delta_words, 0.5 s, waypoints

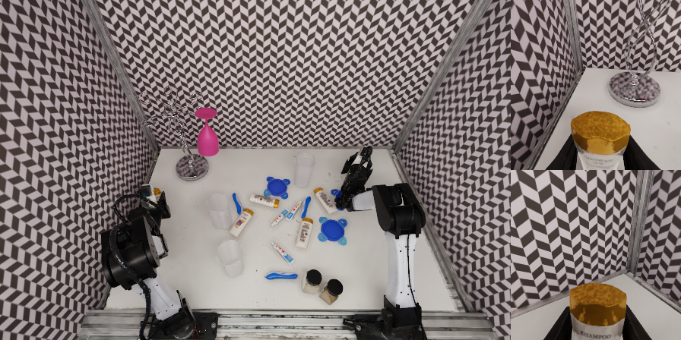R 428 775 695, 50 -1 87, 87 1 -50, 41. L -376 775 513, -16 17 97, 99 1 16, 41. Camera 887, -1 78 63, 100 2 0

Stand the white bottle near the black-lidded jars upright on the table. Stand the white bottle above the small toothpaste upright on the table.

R down 30 tipaway 0 close 3 L right 1 down 32 near 2 tipnear 2 tipright 1 close 3
